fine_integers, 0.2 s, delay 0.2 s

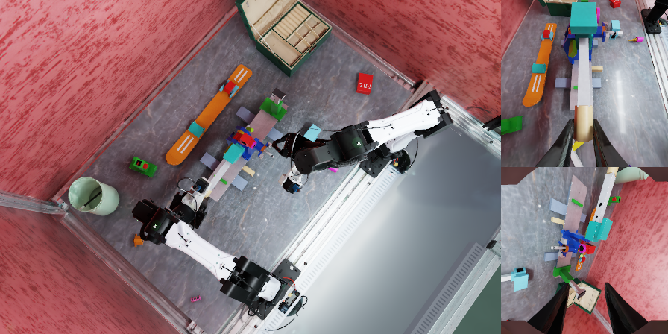R 253 -13 279, 69 18 -71, 63 34 70, 47. L 349 232 181, 5 -70 -72, -100 -8 0, 23. Camera 149 255 1323, 13 -16 -98, -77 -64 0
25268,-1316,27921,13555,21018,7647,4716,34864,23188,18113,18450,-17069,7502,2283

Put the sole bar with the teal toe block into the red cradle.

24939,-2543,28000,13018,20207,7581,4726,34851,23129,18113,18434,-17082,7496,0
